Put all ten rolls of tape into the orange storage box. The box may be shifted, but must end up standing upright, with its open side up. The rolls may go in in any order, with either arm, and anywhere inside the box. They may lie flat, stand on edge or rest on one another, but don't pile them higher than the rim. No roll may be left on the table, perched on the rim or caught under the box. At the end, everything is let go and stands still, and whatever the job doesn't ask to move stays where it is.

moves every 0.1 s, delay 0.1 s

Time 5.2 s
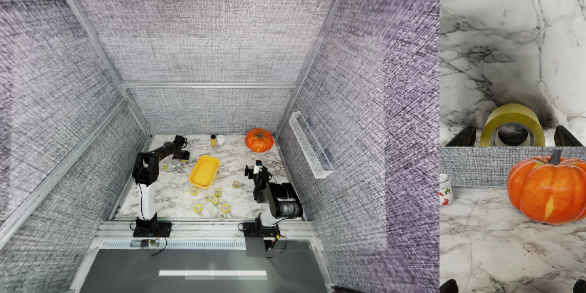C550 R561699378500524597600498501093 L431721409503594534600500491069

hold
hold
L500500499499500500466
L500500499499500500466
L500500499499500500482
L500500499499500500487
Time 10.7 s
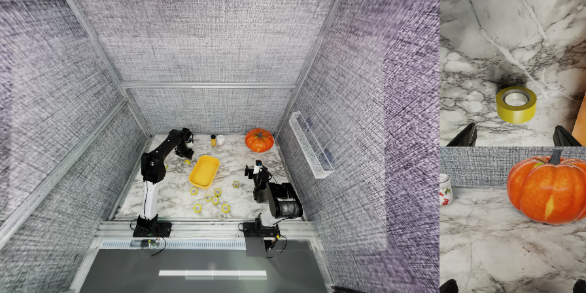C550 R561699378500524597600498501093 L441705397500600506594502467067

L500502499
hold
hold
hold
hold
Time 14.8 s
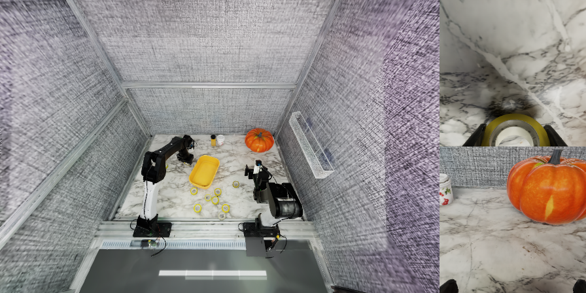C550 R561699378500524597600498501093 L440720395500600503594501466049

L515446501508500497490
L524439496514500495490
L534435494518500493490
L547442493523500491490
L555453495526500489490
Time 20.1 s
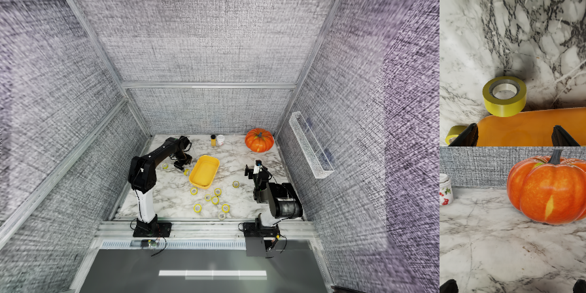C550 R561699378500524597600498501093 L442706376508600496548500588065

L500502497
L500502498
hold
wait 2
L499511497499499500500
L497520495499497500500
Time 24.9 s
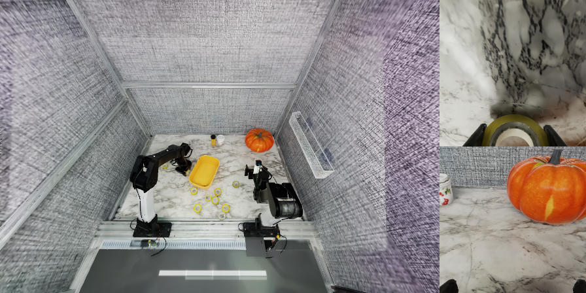C550 R561699378500524597600498501093 L441720374508600494546502589048

L508434501513517503490
L513435499516525506490
L517444498516530508490
L521459500516532510490
L522470503516533511490
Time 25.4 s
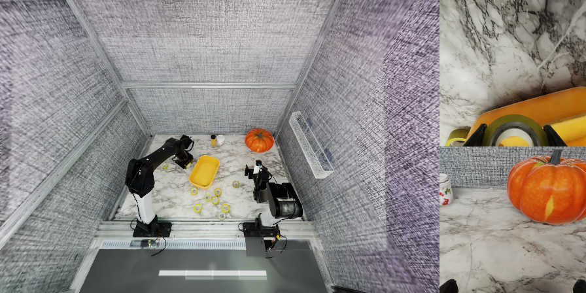C550 R561699378500524597600498501093 L447701378506599509562489577048

L524478506517533511490
L527479511519534510490
L530482516522534509490
L532485520523534508490
L534488521524534508490
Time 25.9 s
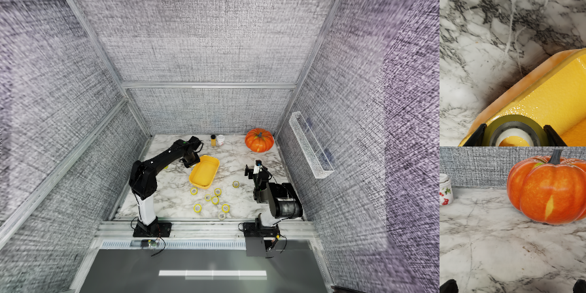C550 R561699378500524597600498501093 L458698379501598522588489546048

L534493519524535508490
L535498519524535508490
L536500520525535507490
L538504522526534506490
L539509523526534505490
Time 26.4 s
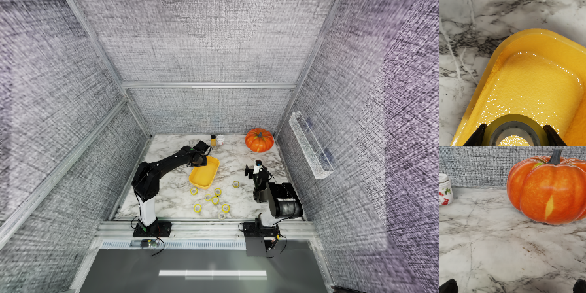C550 R561699378500524597600498501093 L470702383506591540600491504048

L537512522524530504490
L534516521522526504490
L529521518517518503490
L526524515513512501490
L522520512510507500490
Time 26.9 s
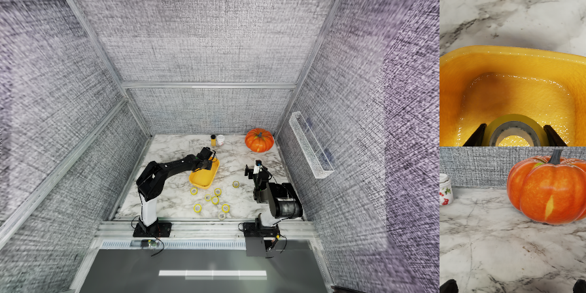C550 R561699378500524597600498501093 L480712387516584552596498473048

L518515510508505499490
L513506507507504499490
L510500505507503499490
L508496503506503499490
L506496502506502500490
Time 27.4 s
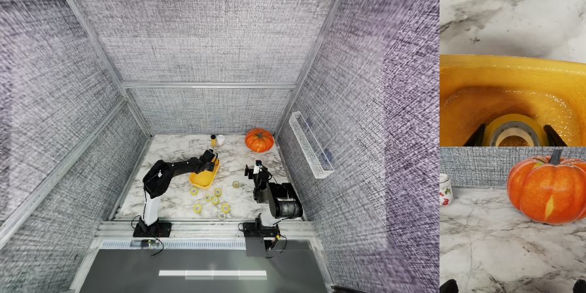C550 R561699378500524597600498501093 L484718390519582554595499470048

L505497500505502500490
L505498500504502500490
L505497500504502500490
L504495502503502500490
L501496501
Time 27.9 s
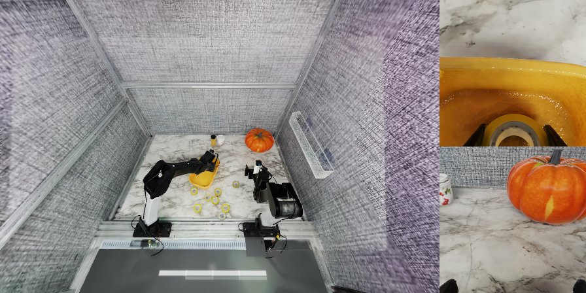C550 R561699378500524597600498501093 L485718390519580557595500468048

L500497501
L500498500
L500498500
L499498500
L500498500
L500498500
hold
L500498500
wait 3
L500498500500499500514
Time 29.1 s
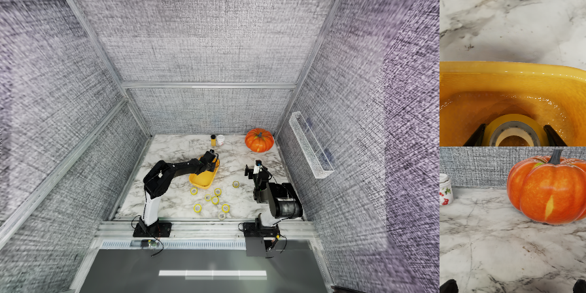C550 R561699378500524597600498501093 L486717390520579557594501467048

L500498500500499500509
L500498500500499500506
hold
hold
hold
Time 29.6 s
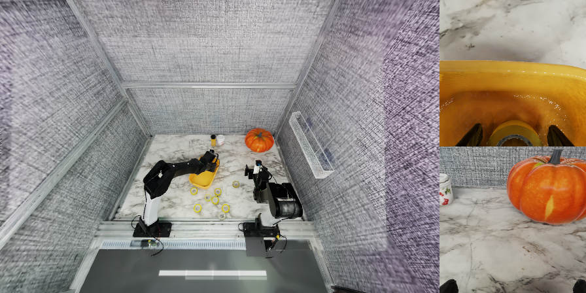C550 R561699378500524597600498501093 L485718390519580557594501467057

L501498500
L501498501
L501498501
L497476502502500498500
L493455502503500497500
L484439502503501497500
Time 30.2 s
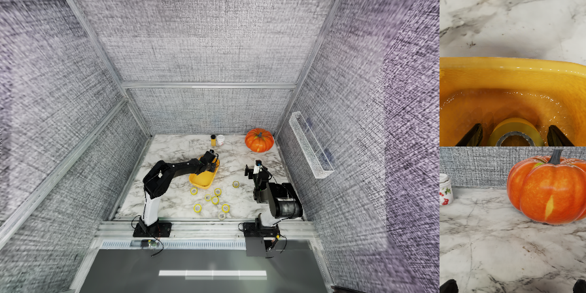C550 R561699378500524597600498501093 L485716389519580557595501467057

L479433502502502497500
L466448501498502500500
L458467499494503503500
L441487495490504506500
L428496492488506507500
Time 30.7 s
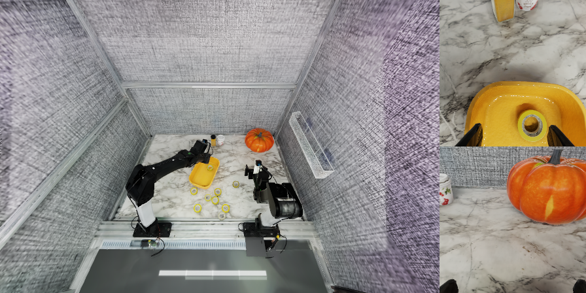C550 R561699378500524597600498501093 L475691391521576561595498469057

L418508492488507507500
L415520489487509506500
L419534487486510506500
L423540487485512505500
L425538488487512503500
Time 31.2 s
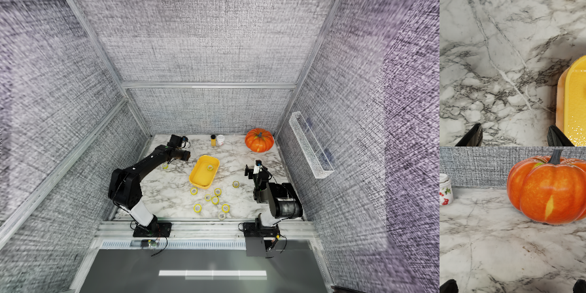C550 R561699378500524597600498501093 L439691392515584552596502471057

L426533489489512502500
L432534490491512501500
L438537489491512500500
L452543490492512499500
L462546490492511498500
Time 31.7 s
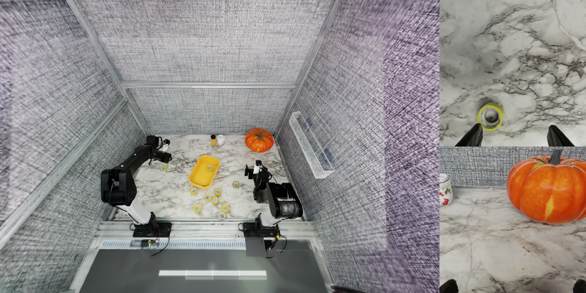C550 R561699378500524597600498501093 L407698392512588545595504468057

L478542491494510497500
L487537494496508497500
L497528497498507497500
L501522498498506496500
L503518498498505496500
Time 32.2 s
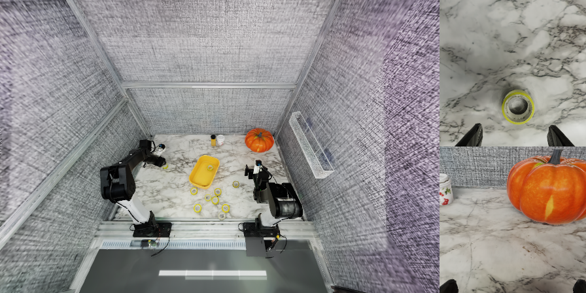C550 R561699378500524597600498501093 L397707390513591540593503463057

L503517497498504496500
L502518497498503496500
L502518497497502496500
L502516496497502497500
L502510497498501498500
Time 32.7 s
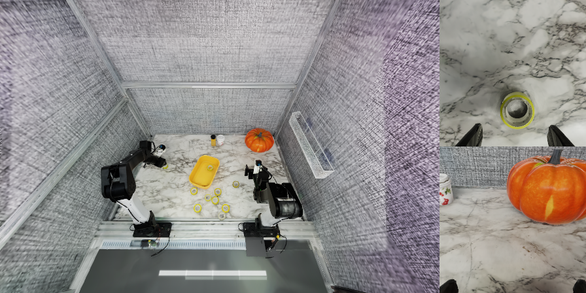C550 R561699378500524597600498501093 L397710390516591539592501460057

L502503499
hold
hold
hold
hold
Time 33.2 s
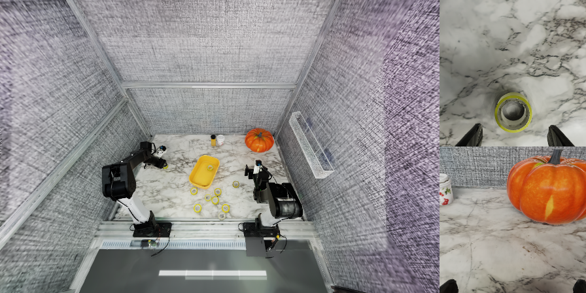C550 R561699378500524597600498501093 L398711389518591538591499459057

L500510503
L501520507
L501525506
L502526504
L502517503
L501509504
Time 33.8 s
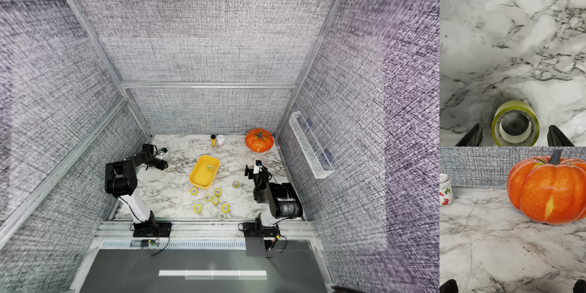C550 R561699378500524597600498501093 L398719390518591537591498459057

L501504504
L502503502
L502503501
L502503499
L502503499
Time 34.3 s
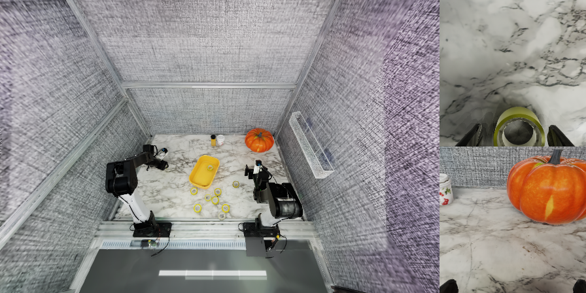C550 R561699378500524597600498501093 L397720391518590539591500459057

L502503499
L502503499
L501502499
hold
hold
hold
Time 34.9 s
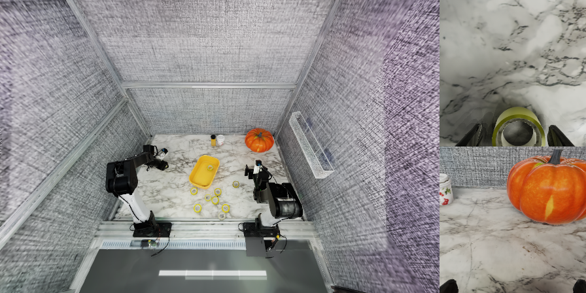C550 R561699378500524597600498501093 L397721391518591538591499460057

L500500500500500500469
L500500500500500500469
L500500500500500500484
L500500500500500500488
L500500500500500500488
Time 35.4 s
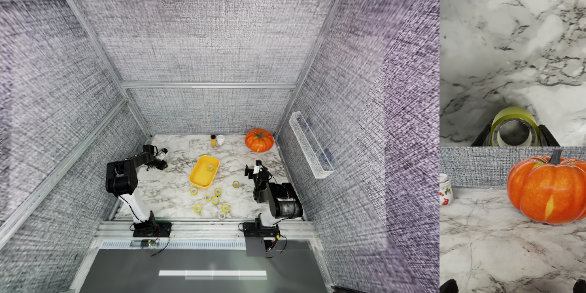C550 R561699378500524597600498501093 L397721391517591538592499460039

L500500500500500500488
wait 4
L506482500502500500490
L511464500503500501490
L522450497504500501490
L530438496505501501490
L543439495505500500490
L552447491503499500490
L563462485
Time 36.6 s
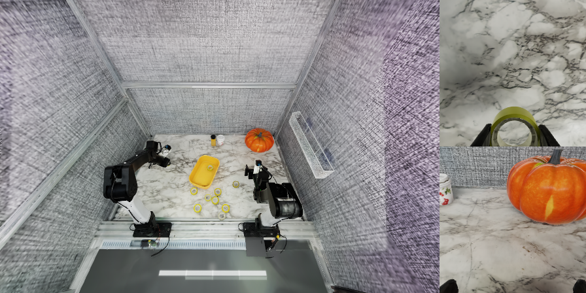C550 R561699378500524597600498501093 L409708389518590540590501457039

L568470482499497499490
L570475483499496499490
L569479483500495499490
L566480486501494500490
L563480490502493500490
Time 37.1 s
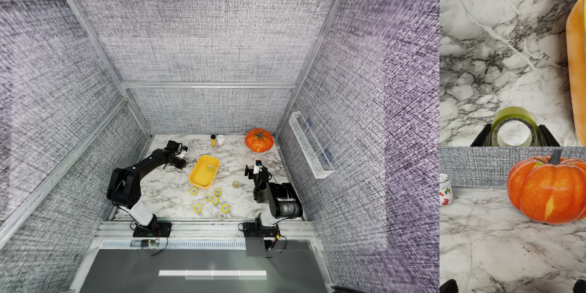C550 R561699378500524597600498501093 L441703380520592535588499453039

L556483493503493500490
L550490495502493500490
L543502495501493500490
L540507496501493500490
L540516497502494500490
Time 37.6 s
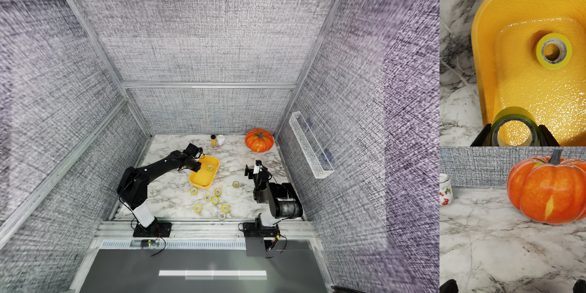C550 R561699378500524597600498501093 L465702374519592535589499454039

L542521501504495499490
L536524504505496498490
L529524507505496498490
L519518509505496497490
L512516509505496498490
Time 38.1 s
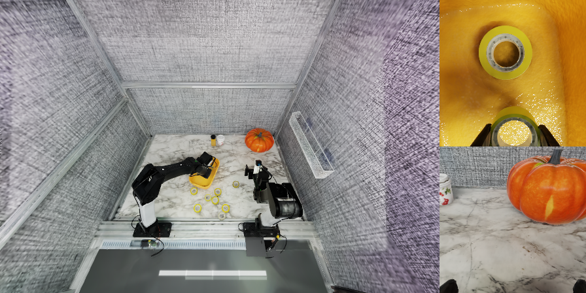C550 R561699378500524597600498501093 L480715370517593534589500455039

L506508508504497499490
L504501507504498499490
L502497507504498499490
L501496505503499500490
L500497504
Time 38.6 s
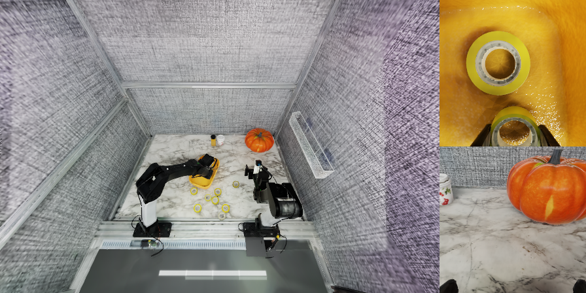C550 R561699378500524597600498501093 L481718372518592536590499457039

L500497503
L500497503
L501497502
L501497502
L501498502
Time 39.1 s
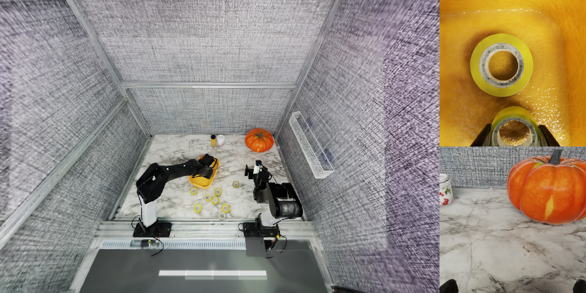C550 R561699378500524597600498501093 L481718372517591537591501458039

L501498502
L501498501
L501498501
L501498501
L501498501
L501498501
L501498501
L501498501
L501498501
L501498501501500499514
L501499501500500499509
L500499500500500499506
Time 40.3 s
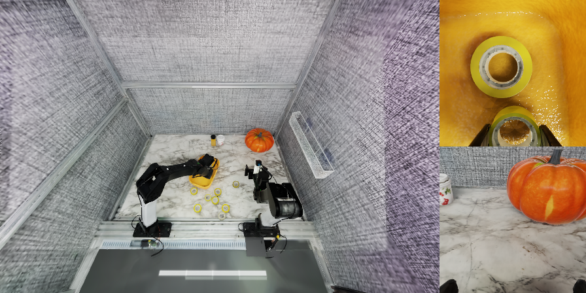C550 R561699378500524597600498501093 L481718373517591538591501458046

hold
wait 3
L499483498501500499500
L499467497502500498500
L491452486502500498500
L485442477
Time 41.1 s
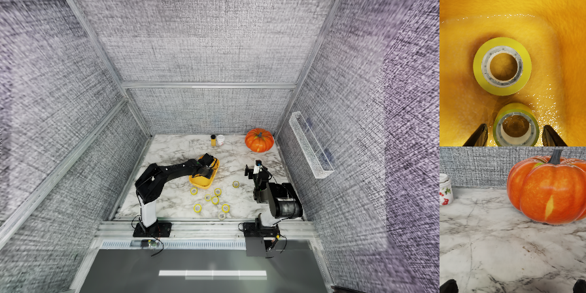C550 R561699378500524597600498501093 L481715372518591538591500458049

L472449460499501500500
L461466445495501503500
L452489434490501507500
L450502430489501508500
L455512436489501507500
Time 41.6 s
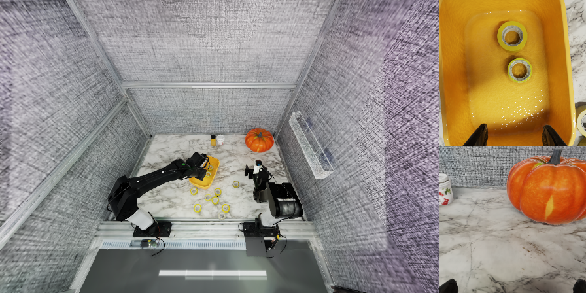C550 R561699378500524597600498501093 L471695358521589541590498456049

L459517442490501507500
L466524453492500506500
L471531460493500505500
L477534468494499504500
L483533476496499502500
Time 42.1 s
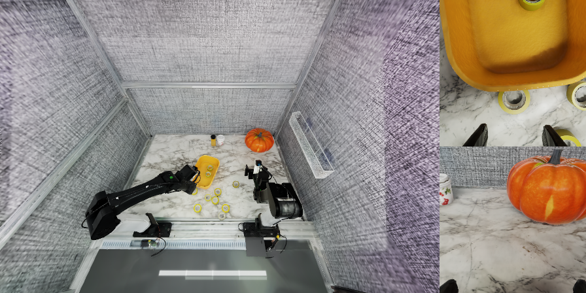C550 R561699378500524597600498501093 L457702338516593532589500455049

L490527485
L494523490
L498513495
L500507498
L501502499
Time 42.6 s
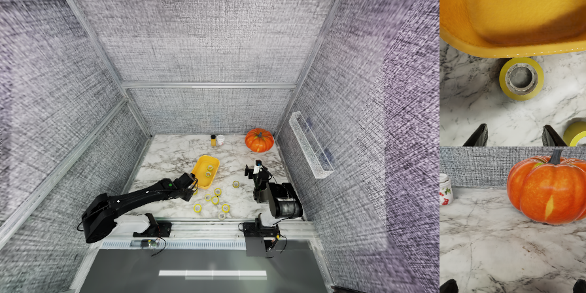C550 R561699378500524597600498501093 L453711333515594530589500455049

L499503498
L498503496
L497504496
L497503496
L497502497
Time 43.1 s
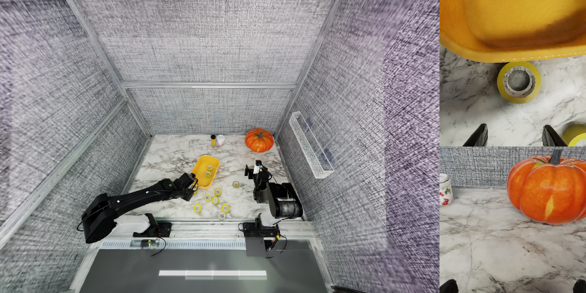C550 R561699378500524597600498501093 L454711333516594531590500455049

L499501498
L499501499
hold
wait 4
L506503510500500501519
L513505520500500501519
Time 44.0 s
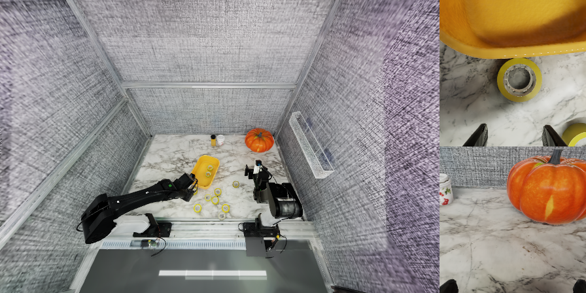C550 R561699378500524597600498501093 L454711333516594531590500456052

L518508526500500501511
L522506530
L518507525504501497500
L513510519504502497500
L509511514504502497500
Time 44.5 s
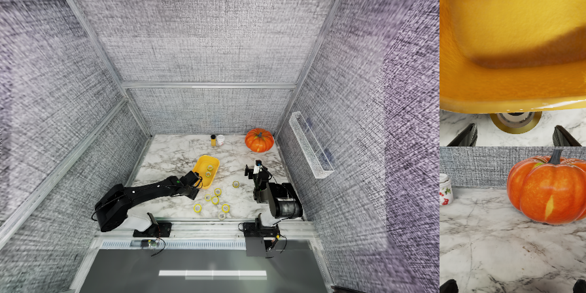C550 R561699378500524597600498501093 L458717338513595528590501456067

L506513510503501498500
L503512506
L502510506
L502506506
L502504505
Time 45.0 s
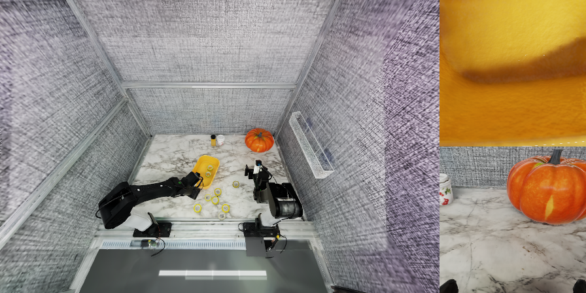C550 R561699378500524597600498501093 L459720340515594530590500456067

L501503505
L500503504
L500503504
L500503503
L500503503
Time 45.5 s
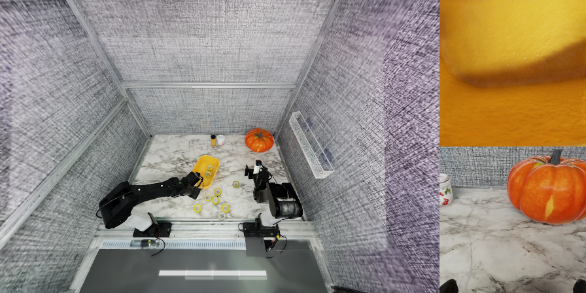C550 R561699378500524597600498501093 L460720340516594531590500456067

L500501503
L500500502
hold
hold
hold
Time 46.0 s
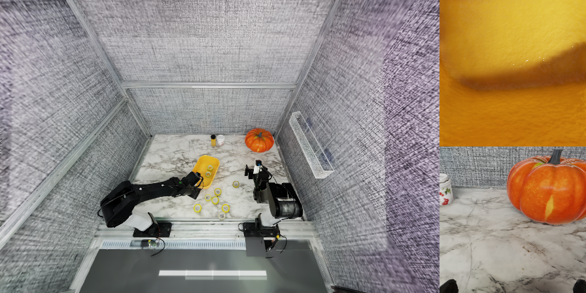C550 R561699378500524597600498501093 L460721341515594531589500455067

L500499501500500500467
L500499500500500500467
L500499500500500500482
L500500500500500500488
L500500500500500500488
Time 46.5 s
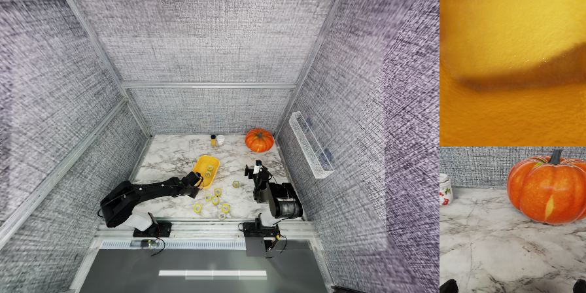C550 R561699378500524597600498501093 L460721341515594531589500455047

L500500500500500500488
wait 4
L499484495501500499490
L498469490502500498490
L498456486502500497490
L499448486502499495490
L501452488500499497490
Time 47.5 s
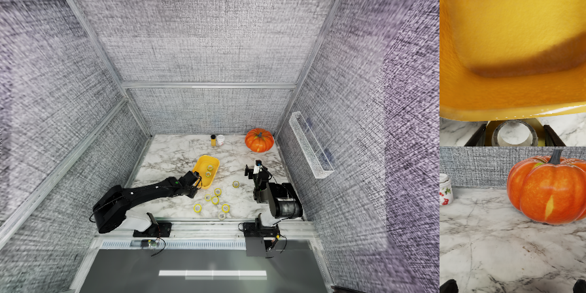C550 R561699378500524597600498501093 L459713339518593533589499455047

L500461488497498499490
L509465500495498499490
L517466511494498497490
L525476523493498496490
L526489528493498497490
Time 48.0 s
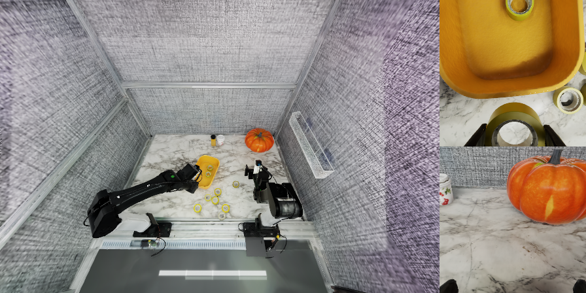C550 R561699378500524597600498501093 L464697342522592533589495455047

L523503527493499498490
L522507524494500497490
L520509521496501496490
L521508521498501495490
L522517521499501494490
